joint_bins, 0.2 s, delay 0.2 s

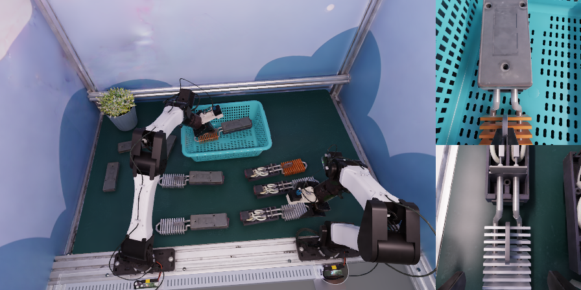R joints -8 66 33 -63 -30 -107, 133 -235 60, -5 52 -85, 99 11 1, 74. L joints -17 140 118 -44 35 56, 503 53 55, 13 -64 -75, -98 -18 -2, 4. Camera -193 48 936, 57 -1 -82, -7 -100 -3

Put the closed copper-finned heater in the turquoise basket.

128 128 128 128 128 128 210 128 128 127 130 128 126 72
